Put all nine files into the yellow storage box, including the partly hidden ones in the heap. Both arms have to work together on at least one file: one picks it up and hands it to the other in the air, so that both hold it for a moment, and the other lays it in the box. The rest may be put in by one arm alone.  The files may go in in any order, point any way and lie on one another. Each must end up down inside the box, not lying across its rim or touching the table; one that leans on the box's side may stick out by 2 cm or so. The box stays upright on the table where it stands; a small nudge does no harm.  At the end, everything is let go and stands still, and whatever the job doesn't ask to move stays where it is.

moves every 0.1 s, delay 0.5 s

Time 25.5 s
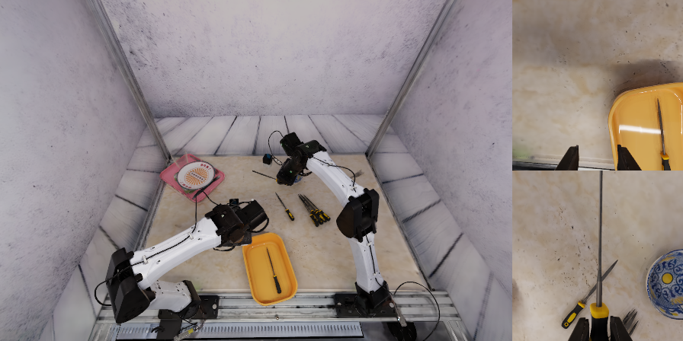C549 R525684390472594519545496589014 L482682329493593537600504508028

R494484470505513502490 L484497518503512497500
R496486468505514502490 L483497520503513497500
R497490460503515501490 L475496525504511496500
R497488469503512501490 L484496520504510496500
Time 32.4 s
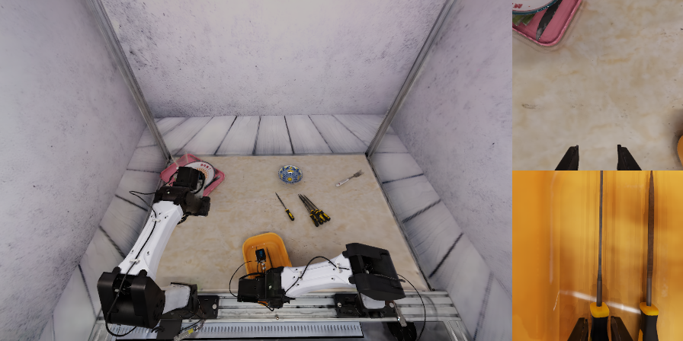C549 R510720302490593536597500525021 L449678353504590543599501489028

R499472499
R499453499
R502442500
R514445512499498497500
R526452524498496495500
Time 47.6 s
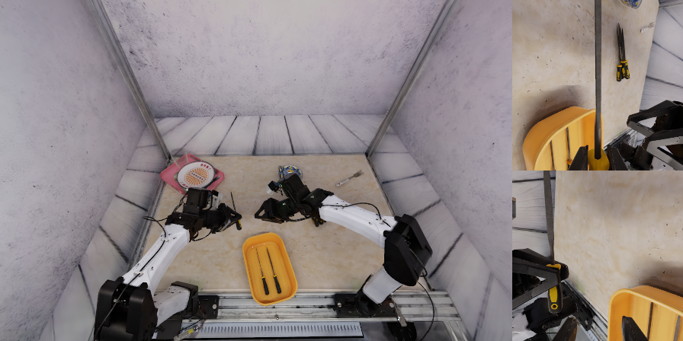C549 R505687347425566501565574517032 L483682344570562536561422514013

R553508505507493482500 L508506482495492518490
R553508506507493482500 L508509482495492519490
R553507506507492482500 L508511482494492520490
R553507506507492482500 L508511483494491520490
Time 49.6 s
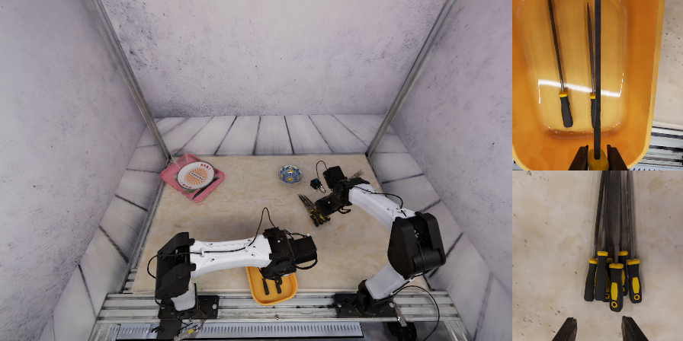C549 R570705367486597518588504548032 L518695304502599515598495519013

R507507493496500498500 L495522503502497504490
R507507493496500498500 L493520503502497505490
R507507492496500498500 L491519502501498506490
R505507493496500498500 L490519502501498506490
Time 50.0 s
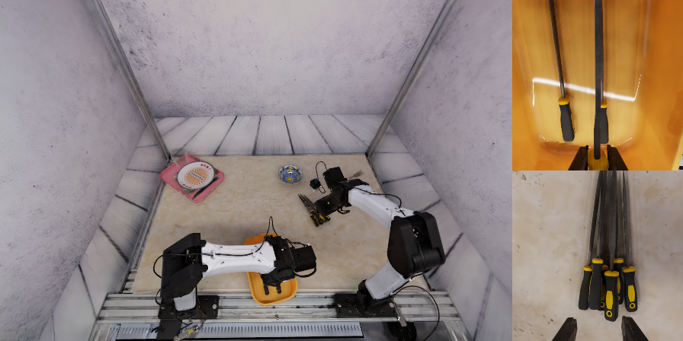C549 R570706368486597521587502549032 L517705302498599514598499521013

R503505494497500499500 L489519502501498507490
R501502496 L489519501501498507490
R500500497 L489518501501498507490
R500500499 L489515501501498507490
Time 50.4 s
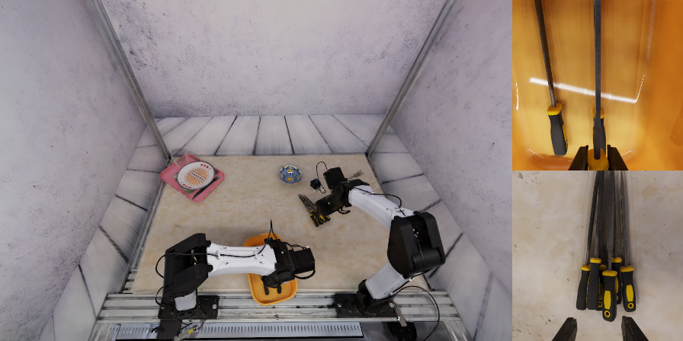C549 R571707368487597521587501549032 L518710302500599515598497522013

L488513501501498507490
L488510501501498507490
L487510501501498507490
L487510501501498507490
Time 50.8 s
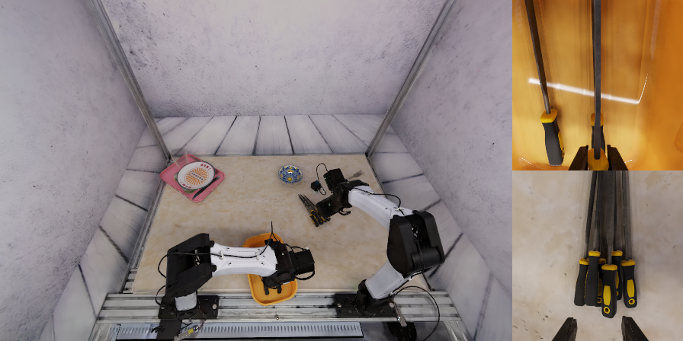C549 R572708367488598518587502549032 L519712303500599515598497522013

L487510501501498507490
L488509501501498506490
L490505501501498505490
L493502500501499503490
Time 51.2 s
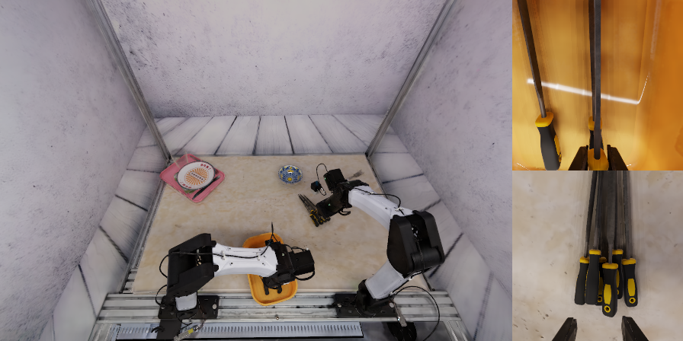C549 R572708366488598518587502549032 L519713303500599515598496522013

L496500500
L498500500
hold
hold
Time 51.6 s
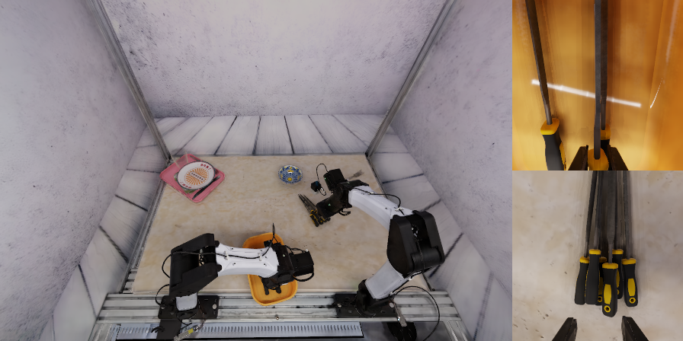C549 R572708366488598518587502549032 L517716303496599515597500523013

hold
hold
R500503501500500500527 L500500500499500500517
R499508502500501500527 L500500500499500500517
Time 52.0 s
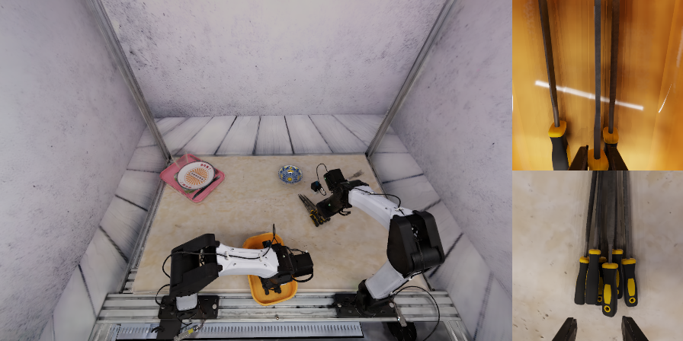C549 R572708366488598518587502549032 L516716303494599516597502523013

R499515504500502500515 L500486499499500500514
R499520506 L500472499
R499522506 L502457500
R499521507501503500500 L505446501
R499517508501503500500 L503443500501501497500
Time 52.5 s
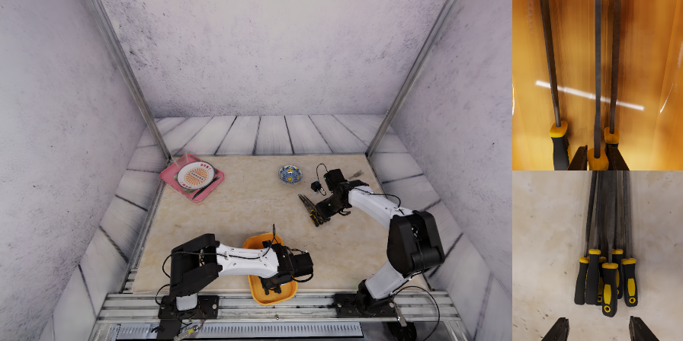C549 R572709366488598518587502549051 L516716303494599516597502523021

R499515508 L491447505502503498500
R500515508 L480452511503504500500
R500516506 L474456516504506501500
R500512505 L470461523505507500500
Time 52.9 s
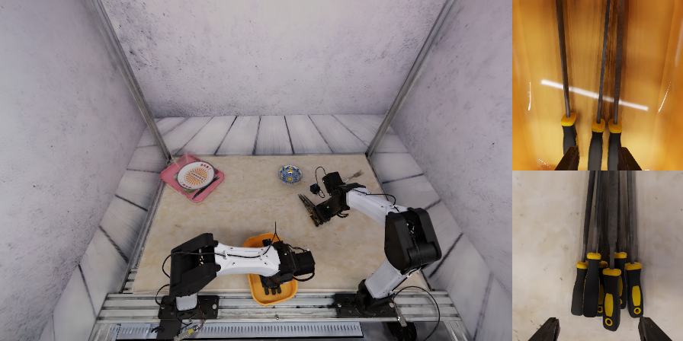C549 R572714366489598517588502548058 L516711303491598515597505524028

R500508504 L469467527506508499500
R501504504 L466472529506509499500
R501503503 L463479529506509500500
R501503502 L462485529506510501500
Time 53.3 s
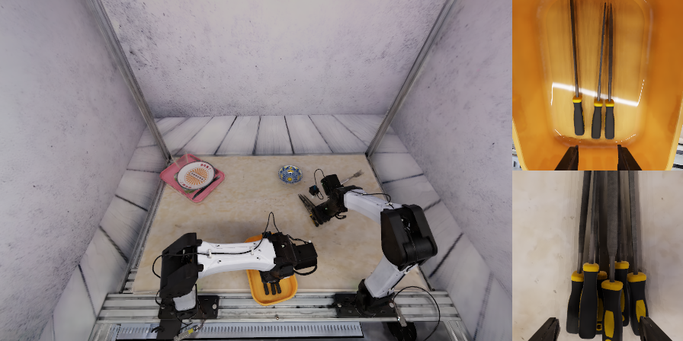C549 R572718368488598517588502547058 L514698304492598517597504522028

R501504501 L463487529506511500500
R501503501 L465487529507511500500
R500502501 L467487530508511499500
L469487531508512498500
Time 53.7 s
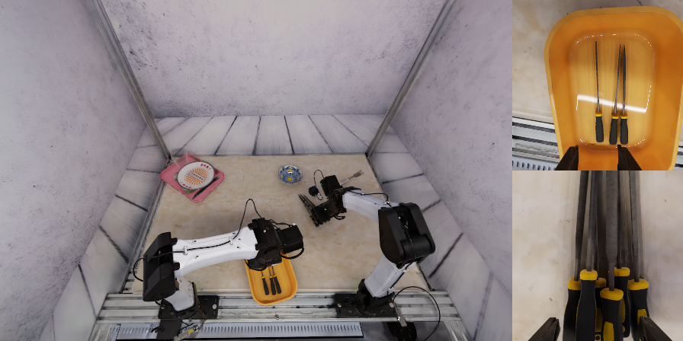C549 R572720369488598518588502547058 L504689312493597521598502519028

L470488533508512498500
L471487534509512497500
L472487534509513497500
L472487534509513497500
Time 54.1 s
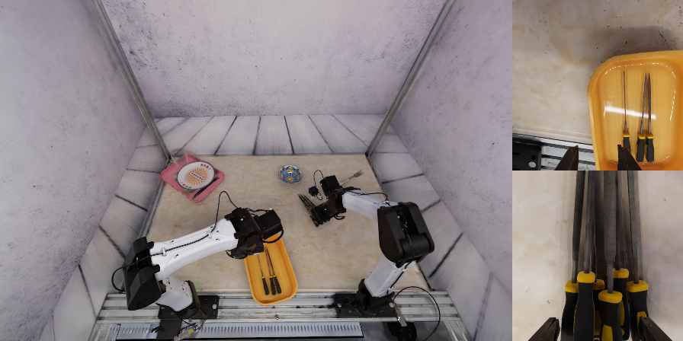C549 R572721369489598518589502546058 L491686320492597525599505514028

L474487534509514497500
L475487533509514496500
L476487533510515496500
L477486534510515496500
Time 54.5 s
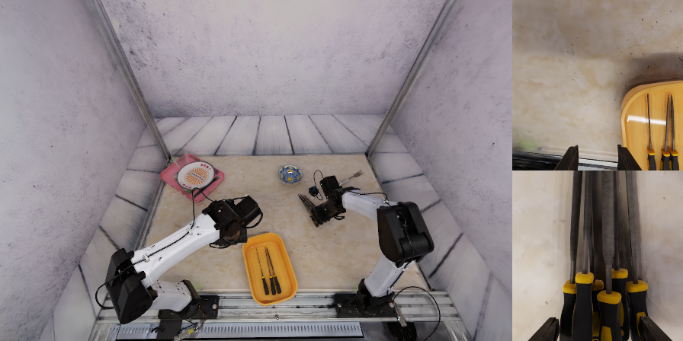C549 R572721369489598518589502546058 L478685328492596528599505510028

L480486533511515496500
L491487526510513496500
L495487524510512495500
L496487524509511495500
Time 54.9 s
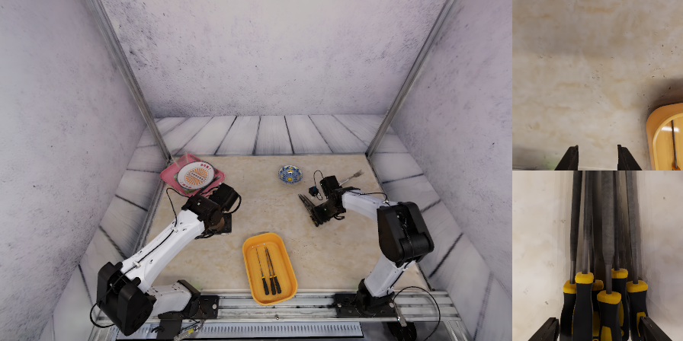C549 R572721369489598518589502546058 L465683337493595532600506505028

L493487524509509496500
L494486524509508496500
L499486523509508496500
L500485523510506496500
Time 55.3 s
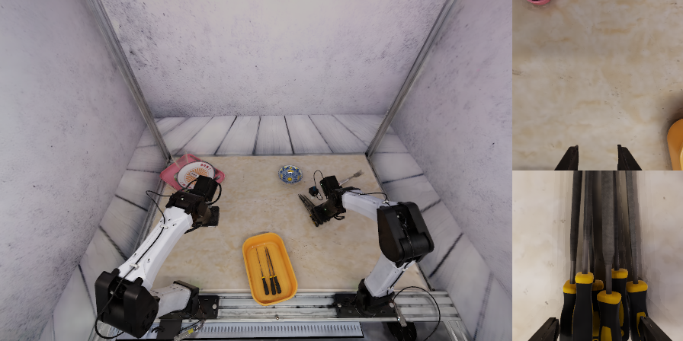C549 R572721369489598518589502546058 L456683343496594535600505498028

L501483523510505496500
L500482523510504496500
L500482523510504497500
L499482523510504497500
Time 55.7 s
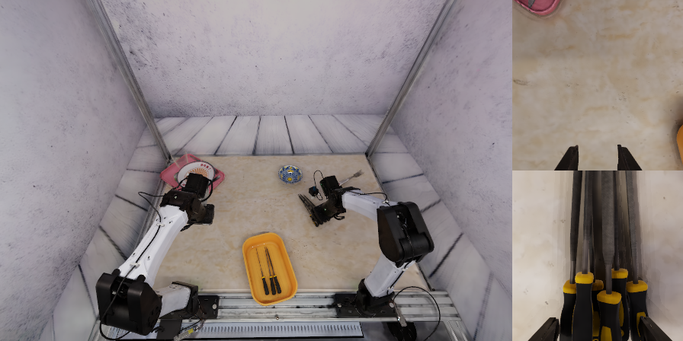C549 R572721369489598518589502546058 L451683346499593536600504494028

L500482522509504497500
L502482520509503497500
L504483518509503497500
L505484516509503496500
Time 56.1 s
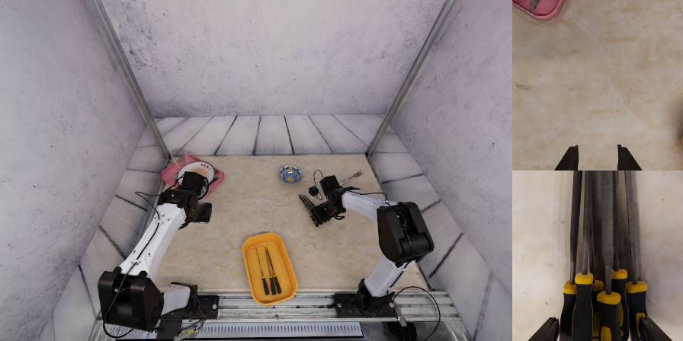C549 R572721369489598518589502546058 L449683347500593536600503492028

L505484516509503496500
L505484516509503497500
L504486514509502497500
L503490510506501498500
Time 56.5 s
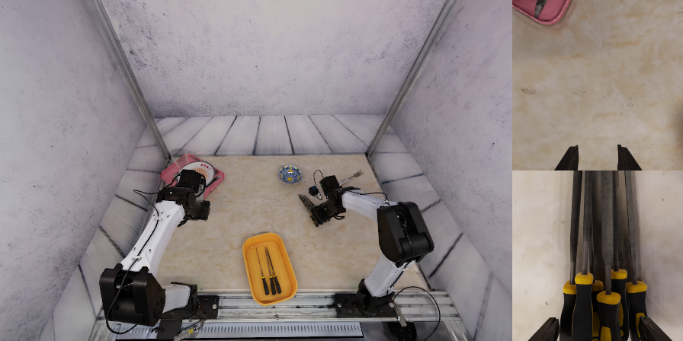C549 R572721369489598518589502546058 L448682349500593536600504491028

L502494505504501499500
L501496502
L500497500
L499498499
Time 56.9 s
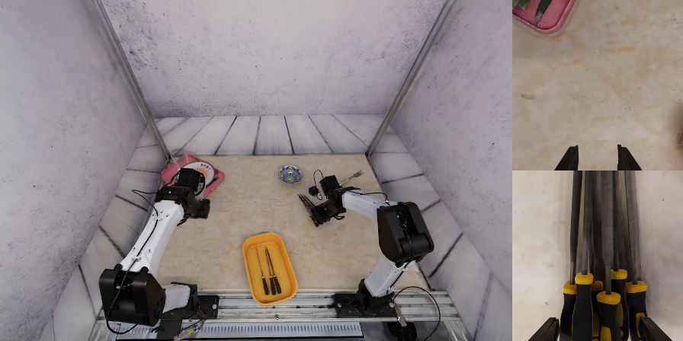C549 R572721369489598518589502546058 L449680351502592539599502490028

L499498498
L499499499
hold
hold
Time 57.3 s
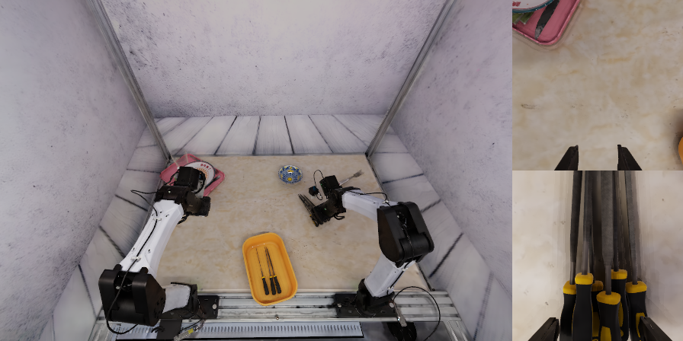C549 R572721369489598518589502546058 L449679353504590543599501489028

hold
hold
hold
hold
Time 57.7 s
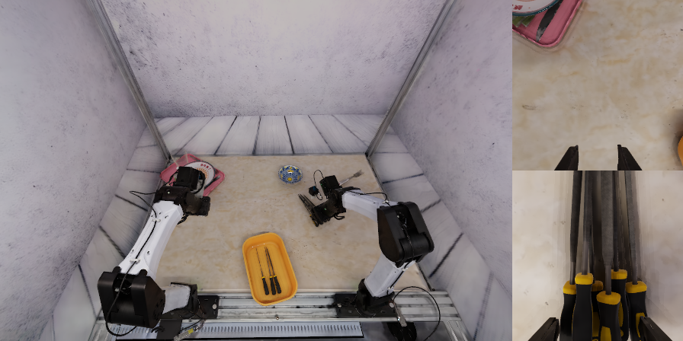C549 R572721369489598518589502546058 L449678353504590544599501488028

R500500500500500500460
R501500500500500500460
R500500500500500500460
R500500499500500500472
R500500499500500500472
R500500499500500500472
R500487499
R499475499
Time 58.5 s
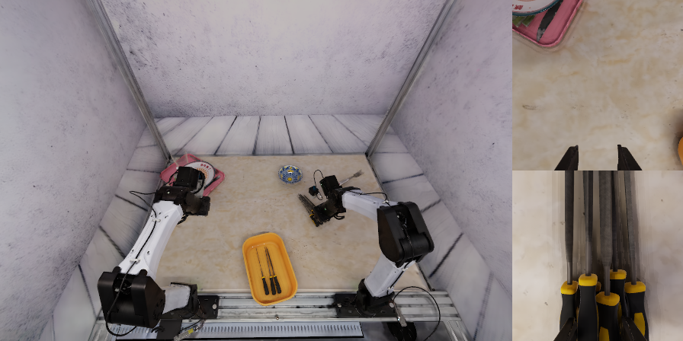C549 R572721369489598518589501546030 L449678353504590544599501489028

R499460499
R499448499
R500458497
R501473494
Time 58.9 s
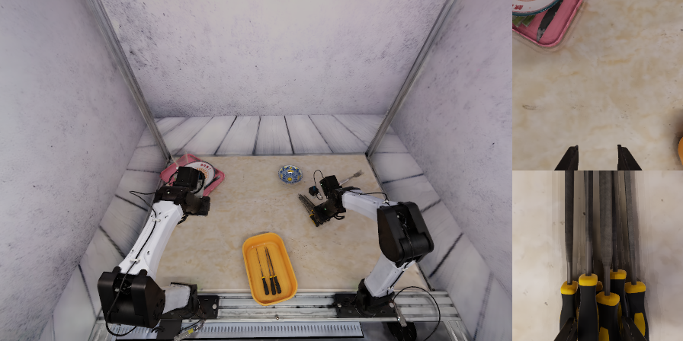C549 R572721369489598518589501546029 L449678353504590544599501489028

R501490491
R501496491
R500495495
R500495497
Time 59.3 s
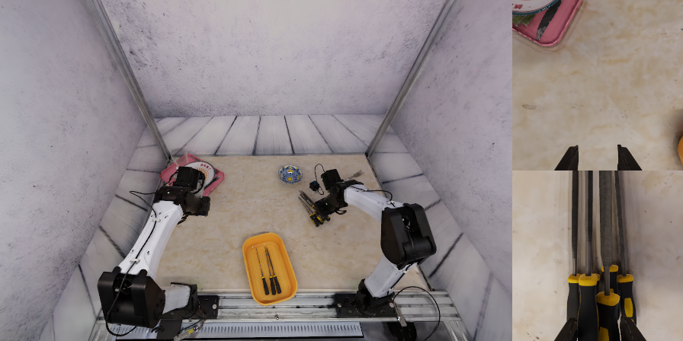C549 R572711371489598518589501546029 L449678353504590544599501489028

R499494498
R499495499
R499496500
hold
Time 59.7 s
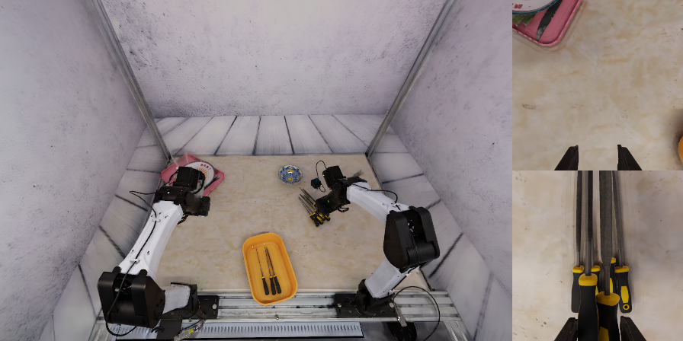C549 R572708369489598517589502546029 L449678353504590543599501489028

hold
hold
hold
R497488496
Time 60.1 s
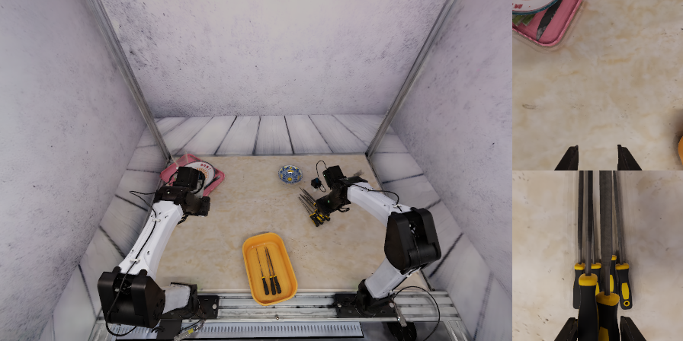C549 R572707369489598518589502545029 L449678353504590543599501489028

R494476493
R486471484
R480470477
R478478471
R478487468
R478496466498504499490
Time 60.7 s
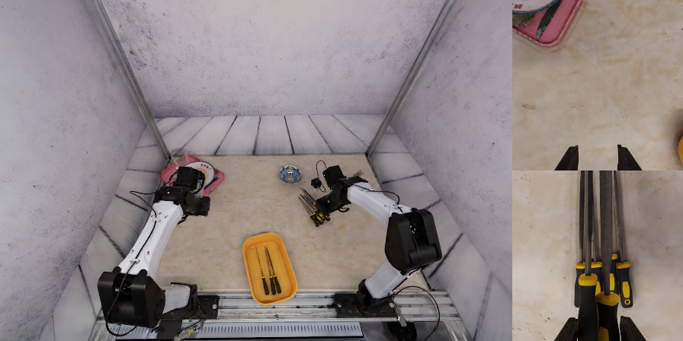C549 R572706368489598517589502545029 L449678353504590543599501489028

R479501464497504499490
R478503463497505499490
R478502466498505499490
R478503467499506499490
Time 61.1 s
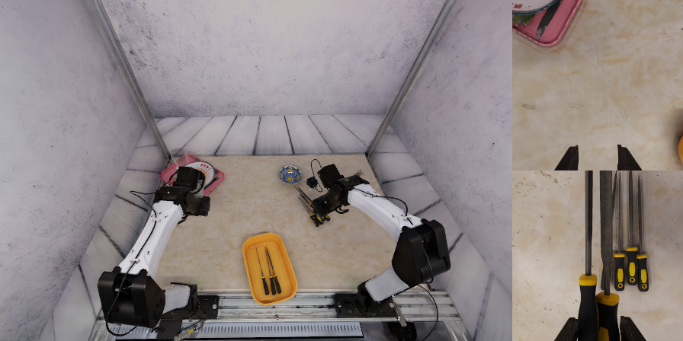C549 R564696362487597520588502548029 L449678353504590543599501489028

R478503467499506499490
R479504467499506499490
R479503469500506498490
R479503469500507498490
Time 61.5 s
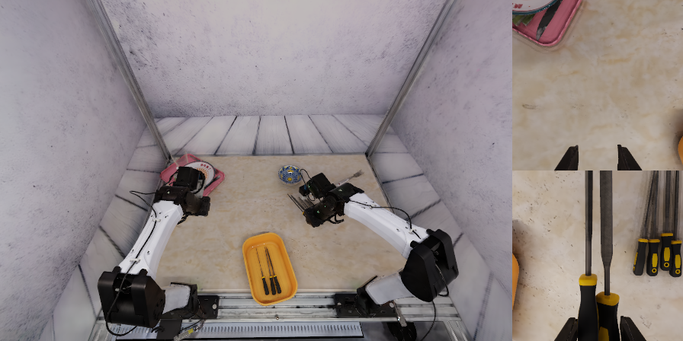C549 R554695350487597519587502549029 L449678353504590543599501489028

R479503469500507498490
R479503470500507498490
R479503471500507498490
R477502472501507498490
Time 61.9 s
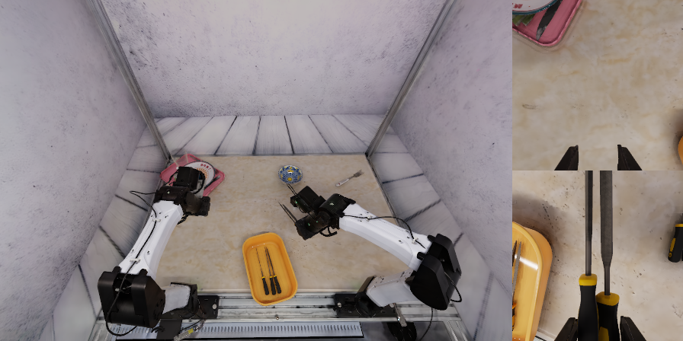C549 R545694338487597518587503549029 L449678353504590543599501489028

R475502474501507498490
R474502475501507498490
R474503475502507498490
R474504475502507498490
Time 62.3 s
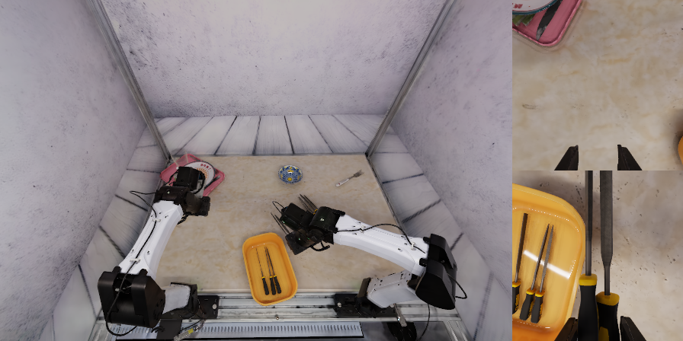C549 R536695326487598517588503548029 L449678353504590543599501489028

R474507474502506498490
R474510475502507498490
R475512476502506498490
R480524483502506498490
